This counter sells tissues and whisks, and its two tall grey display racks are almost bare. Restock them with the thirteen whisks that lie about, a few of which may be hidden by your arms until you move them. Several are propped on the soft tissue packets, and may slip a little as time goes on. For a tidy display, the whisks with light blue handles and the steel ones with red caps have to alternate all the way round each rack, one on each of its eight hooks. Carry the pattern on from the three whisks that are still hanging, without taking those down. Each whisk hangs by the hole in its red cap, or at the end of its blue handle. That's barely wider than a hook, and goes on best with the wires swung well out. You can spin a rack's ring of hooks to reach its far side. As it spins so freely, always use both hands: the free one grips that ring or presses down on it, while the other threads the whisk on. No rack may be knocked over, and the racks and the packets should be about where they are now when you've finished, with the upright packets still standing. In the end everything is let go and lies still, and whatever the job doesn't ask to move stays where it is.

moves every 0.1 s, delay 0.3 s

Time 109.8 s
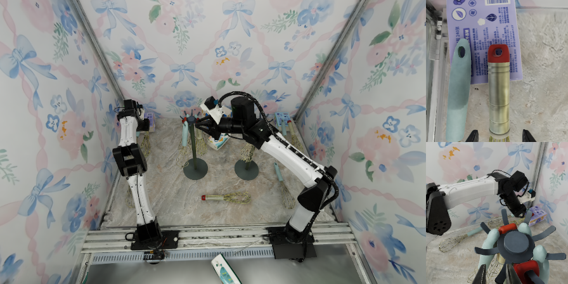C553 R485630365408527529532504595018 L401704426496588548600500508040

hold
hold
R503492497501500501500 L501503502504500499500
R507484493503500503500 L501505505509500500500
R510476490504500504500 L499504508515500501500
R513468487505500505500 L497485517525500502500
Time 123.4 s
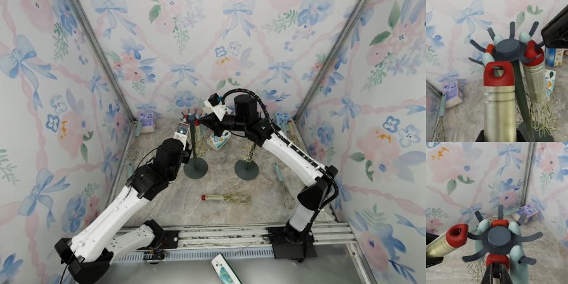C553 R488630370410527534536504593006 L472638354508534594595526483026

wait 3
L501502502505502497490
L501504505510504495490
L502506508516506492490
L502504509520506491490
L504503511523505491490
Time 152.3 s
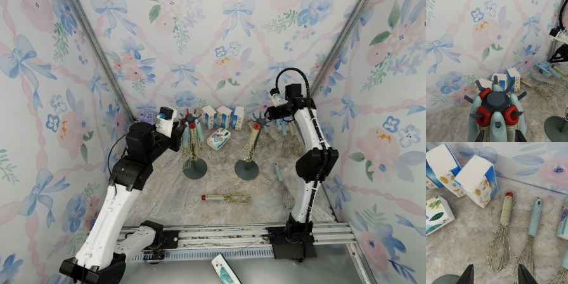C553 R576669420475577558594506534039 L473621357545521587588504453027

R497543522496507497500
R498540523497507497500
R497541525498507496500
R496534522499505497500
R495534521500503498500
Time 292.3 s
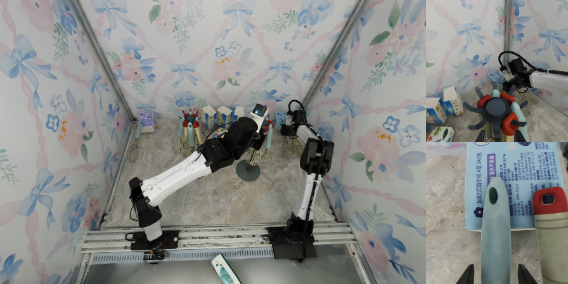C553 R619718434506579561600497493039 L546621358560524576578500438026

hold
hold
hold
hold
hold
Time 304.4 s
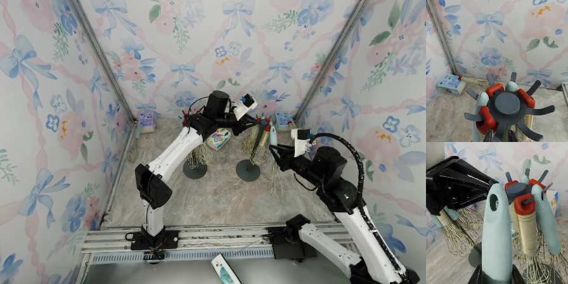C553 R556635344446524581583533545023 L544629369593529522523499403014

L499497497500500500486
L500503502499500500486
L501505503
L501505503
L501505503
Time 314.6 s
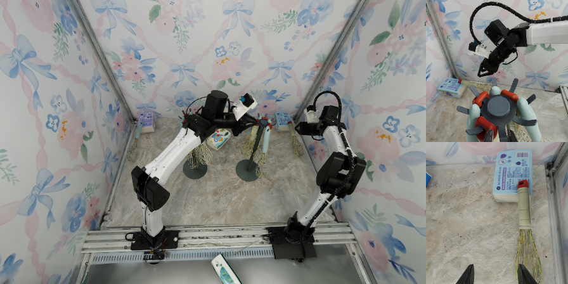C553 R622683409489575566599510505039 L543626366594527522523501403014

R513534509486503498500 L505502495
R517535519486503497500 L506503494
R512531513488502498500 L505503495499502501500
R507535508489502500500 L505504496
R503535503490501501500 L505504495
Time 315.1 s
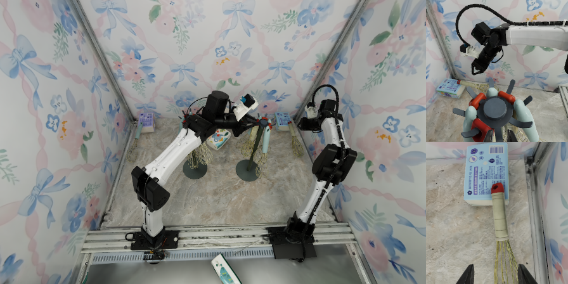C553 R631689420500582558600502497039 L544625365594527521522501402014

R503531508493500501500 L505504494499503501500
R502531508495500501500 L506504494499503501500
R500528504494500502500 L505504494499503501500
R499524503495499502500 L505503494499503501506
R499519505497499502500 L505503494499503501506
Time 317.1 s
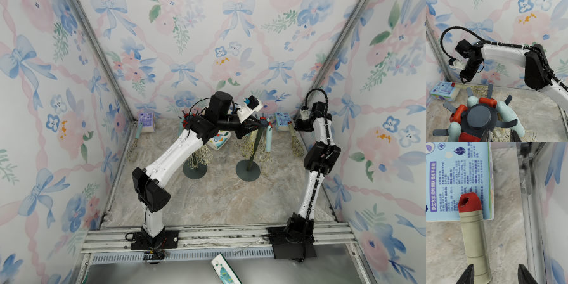C553 R637708431504586550600499494039 L546624361594527518519501402019

R499498499 L501503502
R499498500
hold
hold
hold
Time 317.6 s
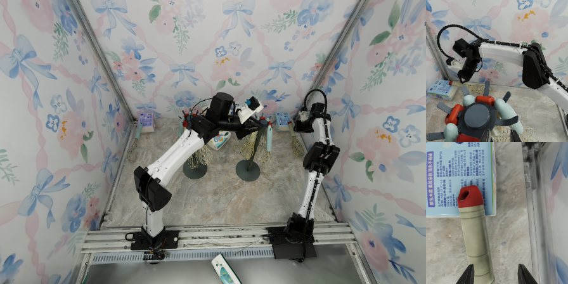C553 R636710430503588548600500495039 L547626361594528517518500402019

R497499501504498498500 L496491497502500498500
R494500501508496496500 L493483493504500497500
R490497502513494493500 L490476490505500496500
R490484508519492489500 L486468486506500495500
R495478517522492488500 L487469486506500495500
R498473525524493488500 L488472488505500495500
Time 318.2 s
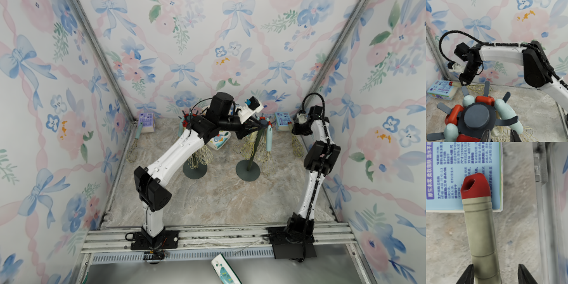C553 R634716428500588547600502497039 L547626361594528517518500402019

R502473527521495490500 L488480498504498496507
R503477522516497493500 L488487507503497497507
R504480518511498495500 L488490511502496498500
R503483513508499497500 L489490511502496498500
R502488509506500497500 L489491512502496498500
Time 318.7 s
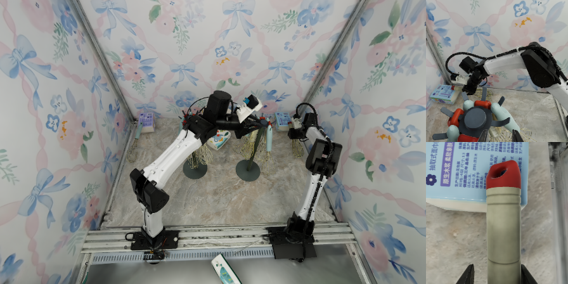C553 R631720429503581559600494505039 L546621359595526518517502402024

R502490509505500498500 L491493512502496498500
R502493509505500498500 L492496513501496499500
R502495508504500498500 L492497514501496499500
R501497509504500498500 L493497515501496499500
R501499508503500498500 L493500515501496499500
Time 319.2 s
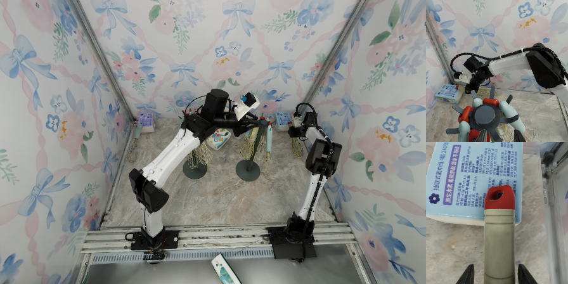C553 R631718432504577563599491505039 L544621362595525520520503402025

R501500508503500499500 L494500513500497499500
R502500507 L495500511500497499500
R503499506 L496499509
R502497506503500499500 L497499507
R503497506503500498500 L496498507
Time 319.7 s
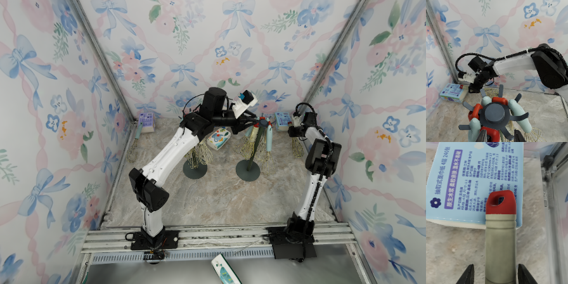C553 R631718433504577564599491505039 L542620364594525522522503403025

R502497505 L496498507
R502499504 L497498506
R501500502 L498499504
L500500502
hold
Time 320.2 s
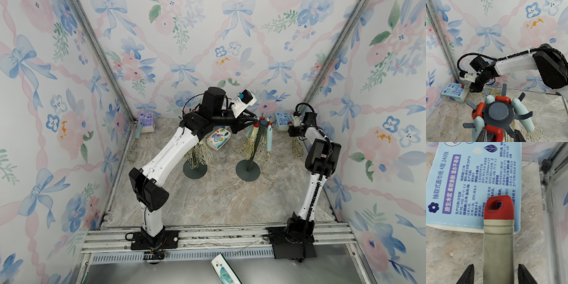C553 R631718434504575566599490505039 L541620365594525523523503403025

L500502501
L499503501
L499503501
L499502501
hold
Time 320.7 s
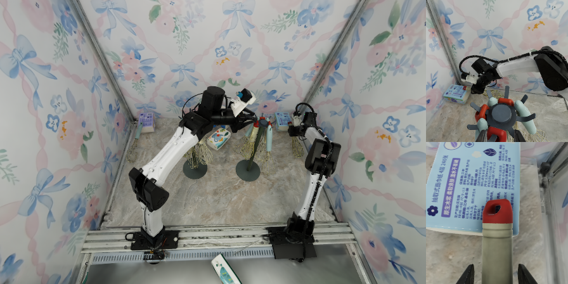C553 R631717434504575566599490505039 L541619366594523524524504403025

hold
R500500499499500501461
R500500499499500501461
R500500499499500501475
R500500499500500501475
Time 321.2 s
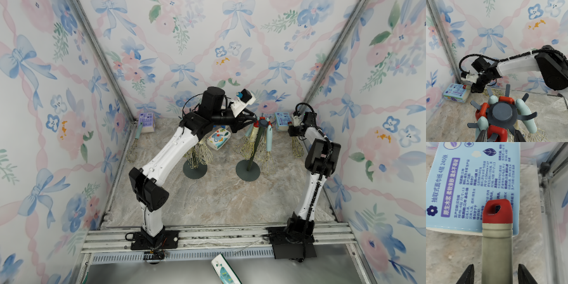C553 R631717434505575566599489505032 L541620367594524524524503403025

R500500499500500501475
R499485497 L501504501
R499471495 L502508503499500502500
R499469496 L503508504
R499456495 L503508505
R499443495 L504510506498500502500
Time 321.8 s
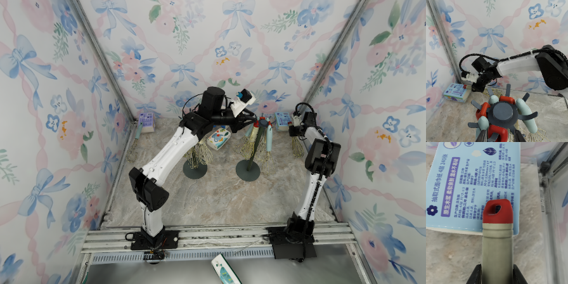C553 R631717434505575565599490505026 L541621367594524524524503403025

R499430495504500499490 L503511506
R499433497506500498490 L503508504
R497429492507499499490 L503508504499500502500
R494432485507499500490 L503510505
R491431481506499501490 L504512506498500502500
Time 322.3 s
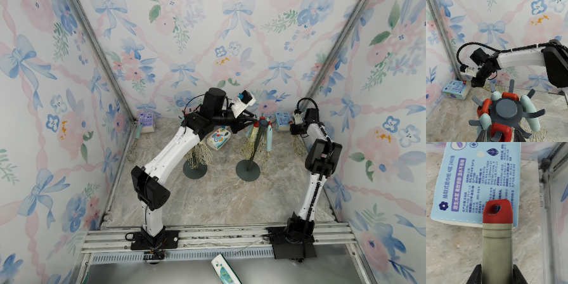C553 R631711432503579562599491506026 L542623368594526524524502403025

R493441485506499501490 L503510505
R490445479507498503490 L503507503
R486451473508497504490 L502505502
R482452466508496506490 L502504501
R485456475508497505490 L502504501
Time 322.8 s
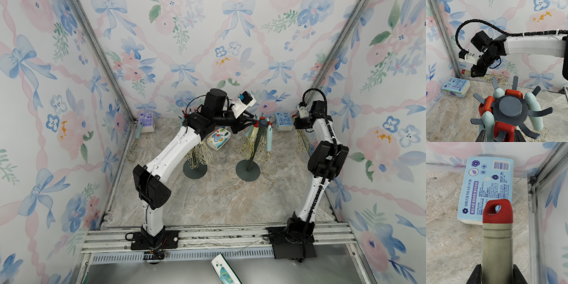C553 R629694429502577564599492506026 L542626370593527524525501403025

R486454476511497505490 L502504501
R485459472511498506490 L502504501
R482462463510497507490 L501503501
R489462474510498506490
R488457477512498505490
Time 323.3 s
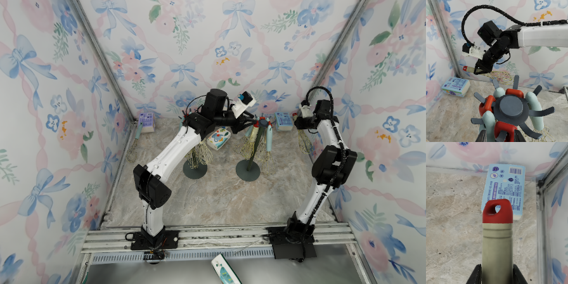C553 R622685419495574567599497511026 L543626370593527524525500403025

R486458474512498506490
R481462465511497507490
R486465473510498506490
R485462474511498506490 L500498497500501500488
R483464473511497507490 L500498494500501500488
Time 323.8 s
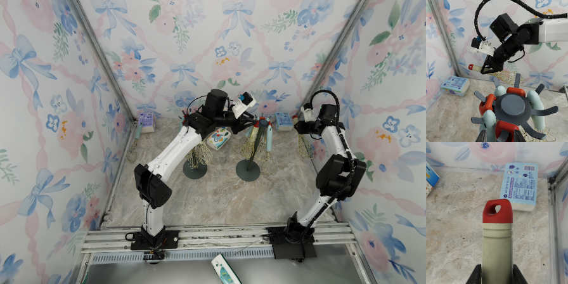C553 R617678408488571569599503514026 L543627370593528524525500403025

R478467466510497508490 L500497492500501500493
R483469473509498506490 L500497492
R481467473510498506490 L501497490
R479469471509497507490 L501496488501502500500
R474471465508496508490 L500497486
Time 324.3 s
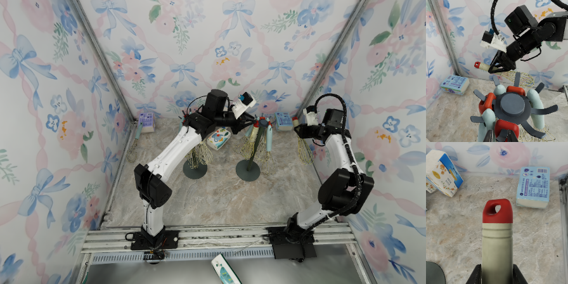C553 R609670396480565573598510518026 L543628370593529524525499403014

R479474473508497506490 L500496486
R477474472508497506490 L500494487
R474476470507497507490 L499489488
R470476466507496508490 L498487488502501498500
R474477473506496507490 L498487489502501498500
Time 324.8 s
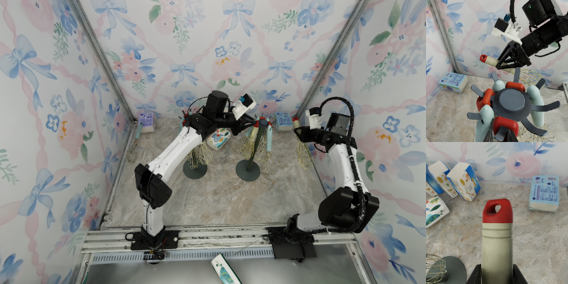C553 R603661386474558578597514522026 L543630370593530523524498403014

R472477472506496507490 L498487489502501498500
R470480471506496507490 L498488490
R466481466505496508490 L499491492
R473482472505497507490 L500495494
R473480473505497507490 L501499498
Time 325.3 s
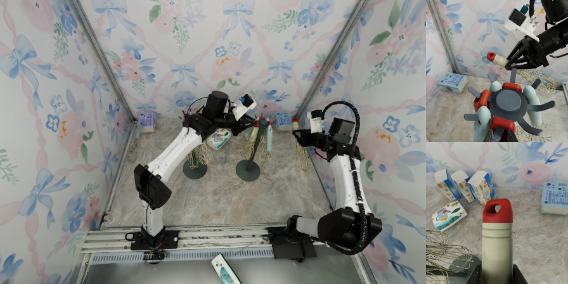C553 R595654377469551580595519526026 L543629369593530523524499403014

R472483473505497507490 L501502501
R467484468504496508490 L501502502
R475486473504498506490 L501502502
R477484474505499506490 L501502502
R476486474504499506490 L501502502
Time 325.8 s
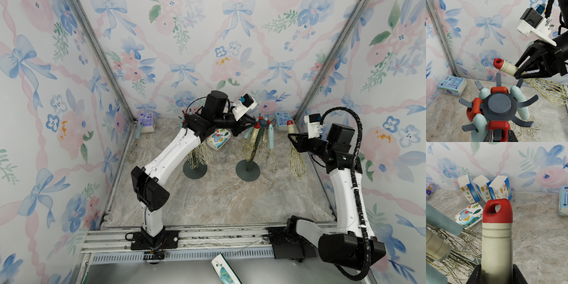C553 R584647366461545580592523531026 L543626366593528523524500403014

R472485471504499507490 L501502502
R481486477504500506490 L501503502
R482486477504502506490 L501503501
R481487477503502506490 L501503501
R475486474504501506490 L501503501
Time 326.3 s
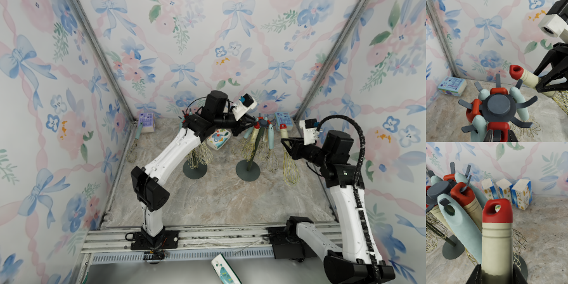C553 R573642357454539580588527538026 L543626366593528522523500403014

R484487479504502506490 L501503501
R488487485505504506490 L501503501500500501486
R489490491504505506490 L501503501500500501486
R486491493504504506490 L500503501499501501495
R489488495506504507490 L500503501
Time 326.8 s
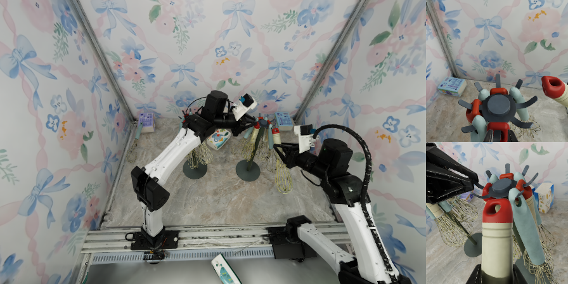C553 R561636345446532578583531545026 L543626366593528522523500403010

R498485498507506507490 L501503500
R504487505507507506490 L501503500
R508489509507506505490 L501503500
R507492511506505504490 L500503500
R506493511506503504490 L500503500
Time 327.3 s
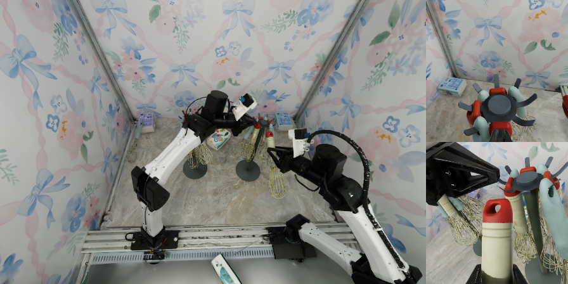C553 R554635341444531577582534546026 L543626366593528522523500403005

R505493511506502504490 L500502500
R504493510506501504490 L500503500
R502492508506500503490 L500503500
R501490505506500503490 L499502500
R501490503506500503490 L499503500
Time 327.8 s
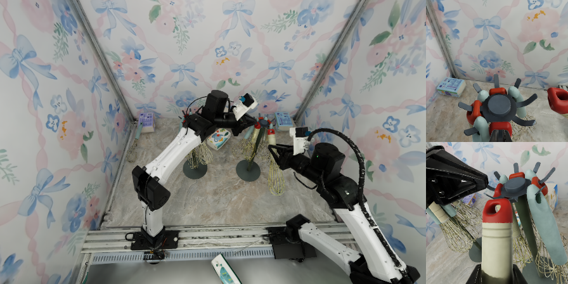C553 R556636345447530579584535543026 L543626366594528521522500402005

R502489501507500503490 L499502500
R503489500507500503490 L499502500
R503490500506501502490 L499502500
R503490500506501502490 L499502500
R502490500506501502490 L499502500
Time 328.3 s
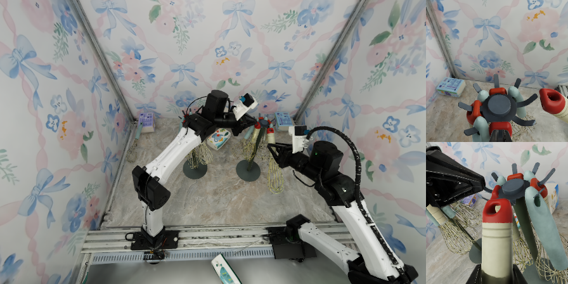C553 R556637347446530579583535543026 L543626366594528521522500402005

R502493500504501501490 L499502500
R502494500503500501490 L499502500
R501497500 L499502500
L500502500
L500502500
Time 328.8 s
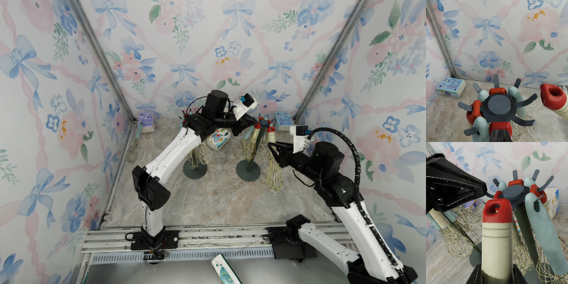C553 R556635347446526580583535544026 L543626366594528521522500402005

R499502500 L499502500
R499502500 L499502500
R499502500 L500502500
R500502500 L500502500
R500502500 L500502500
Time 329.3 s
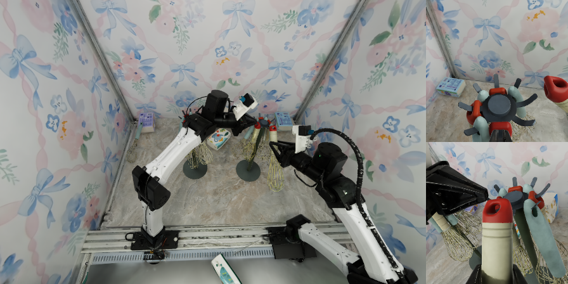C553 R557634347446523581582535545026 L543626366594528521522500402005

R500502500 L500502500
R500502500 L500502500
R502504502499502499490 L500501500
R504505503498503499490 L500500500500499500496
R504506504498502499490
R503507504498502499490
R501509505497502499490
R500510505497501499490
R499509504497501499490
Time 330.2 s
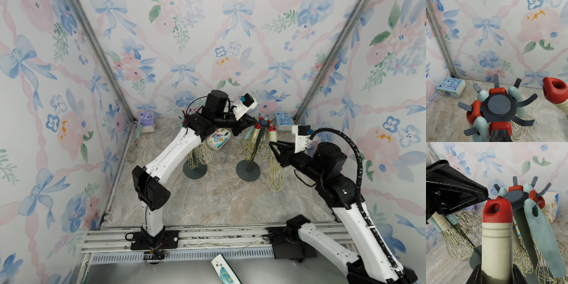C553 R557634347446524581582535545026 L543626366594528521522500402006

R499509504497501499490
R500508504497501499490
R500509505497501499490
R500508504497501499490
R500506502
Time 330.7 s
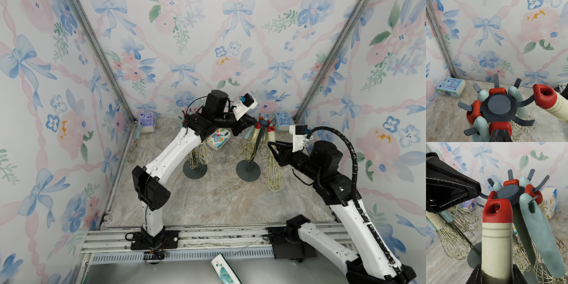C553 R557637349447527580583535543026 L543626366594528521522500402006

R501503501
R501502500
hold
hold
hold
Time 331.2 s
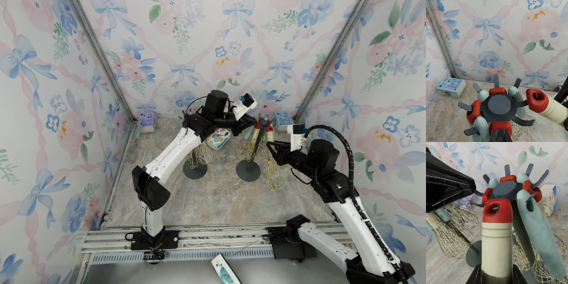C553 R556639350448529580584535542026 L543626366594528521522500403006

hold
R501503502504497501490
R502505504509494502490
R502506507515491503490
R500503507520490504490
R498504509522493504490
R497504510523497505490
R496502510522499505490
R497501510521500506490
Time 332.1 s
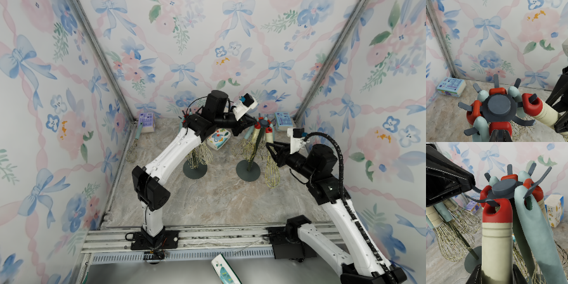C553 R557642352441519579579533551026 L543626366594528522522500403006

R497499507515500504515
R499497504509500503515
R500496501504500502513
R500494500
R500497500
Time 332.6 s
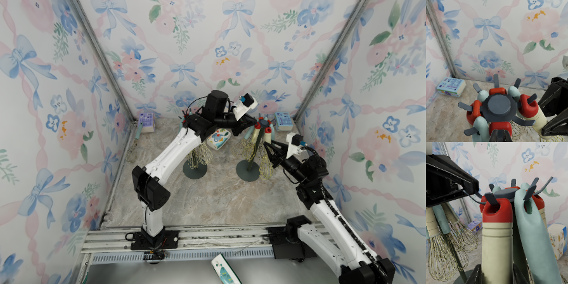C553 R556645356440493579577522560032 L543626366594528522522500403006

hold
R507500487 L498500500
R513501474 L497500502
R513502472 L497500502
R516492476497494494486 L496500503
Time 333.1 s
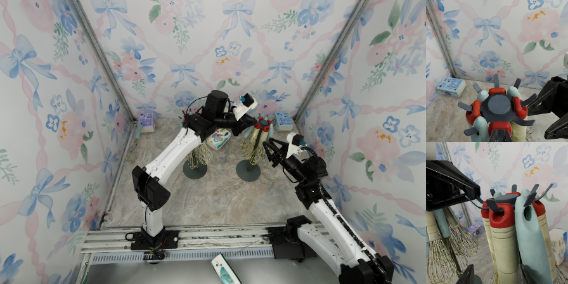C553 R556644357440490579576521561039 L543626366594528522522500403006

R517488484493488488486 L494500504500498500496
R512493491491489489492 L494500504
R502483493492482486500 L495500504
R495483497491477484500 L495500504
R499487501493482487500 L495500504
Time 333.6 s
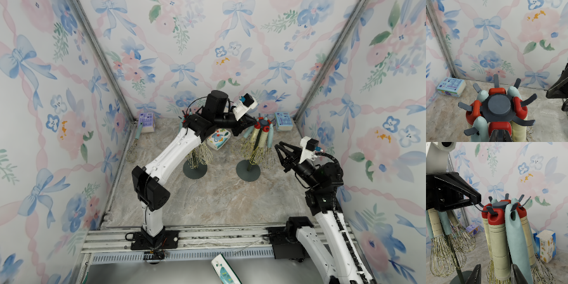C553 R566638350442490580579516559026 L543626366594528522523500403006

R501486502493481486500 L497500503
R500486499492479484500 L498500502500500500496
R499481495496482487500
R493489502495483488500 L499500501500500500514
R485503504491483488500 L498500502500500500514
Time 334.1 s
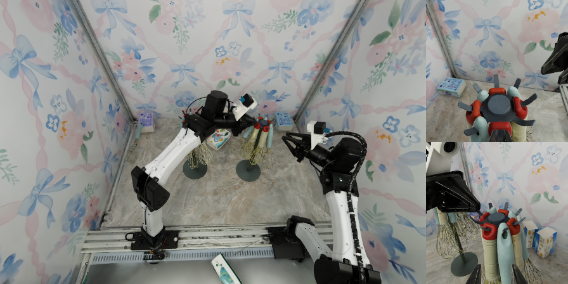C553 R569628353428506569570507571026 L543626366594527522523500403006

R477502508494487491500 L499499502500500500511
R470509507496490494500 L502487501505500497500
R477518498495495498500 L498468494509501493500
R490509497497499499500 L492455489512501491500
R498501497 L491454488512501491500
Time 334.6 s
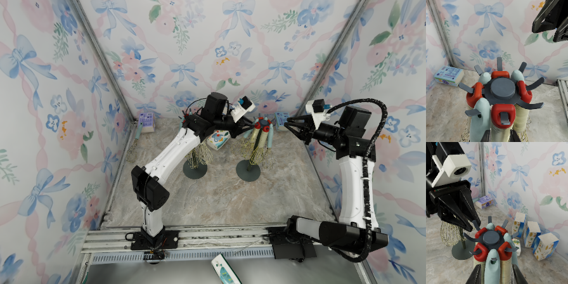C553 R567621361419520556557498582026 L541631367592534521524495403018

R499498496 L477453486511500492522
R499499495 L464457486509499493522
R499500495 L455464486506497495512
R499501496 L466472487505499496500
R499501497 L468477486503499498500
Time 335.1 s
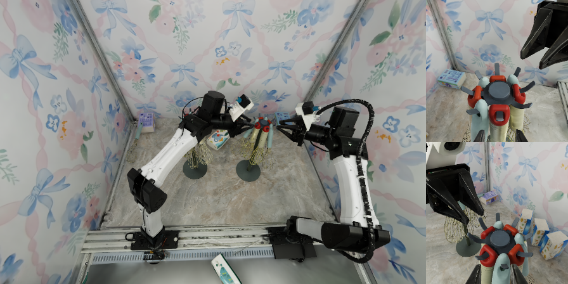C553 R563625361419523553555499584026 L539627365592532523525497403028

R499502498 L467484487501498500500
R499502498 L458488488499495501500
R499501499 L466486487501496500500
L466483485501497500500
L465484486501496501500
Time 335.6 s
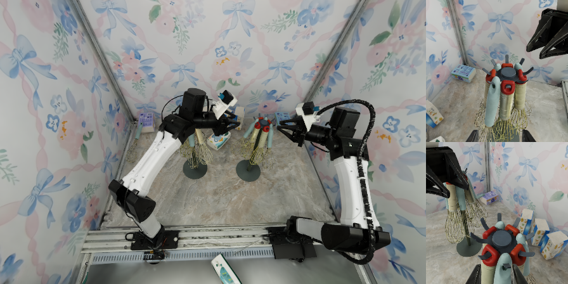C553 R563624361419523553555499584026 L524621364590531530532497405040

L458487488500494502500
L468487488501496501500
L468486486501497501500
L466487486500497501500
L459487487499495502500
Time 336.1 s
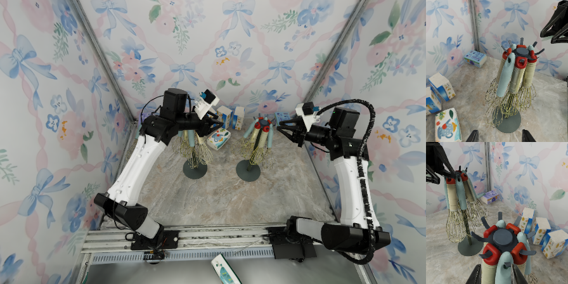C553 R563625360419524553555500584026 L506621362584538539545493411040

L469483486502497501500
L470481484503498501500
L468483484502497501500
L460485487501495502500
L471486487502498501500
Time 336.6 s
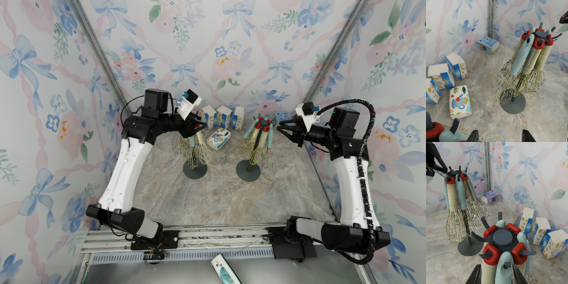C553 R563625360419524553555500584026 L491622361577545545554490417040

L473488487502498501500
L471492489501498501500
L463493492500496502500
L474491493
L477497496501499502500
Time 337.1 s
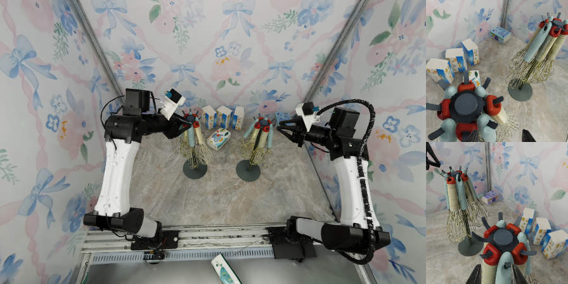C553 R563625360419524553555501584026 L478621360571550550563488423040

L475504501499498502500
L467508506498496503500
L476503505
L478504506500499502500
L477505508500498503500
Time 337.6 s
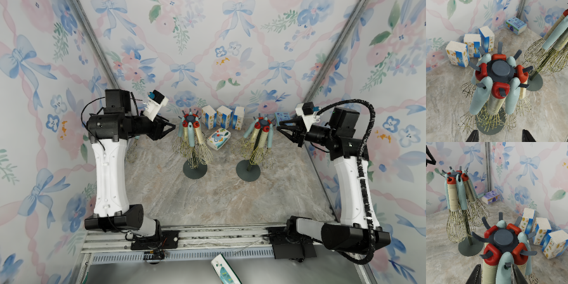C553 R563625360418524553555501584026 L463623359563556555571487431040

L470508512500495503500
L478506510501497503500
L478509512501497503500
L475513515500496504500
L469519520499494505500
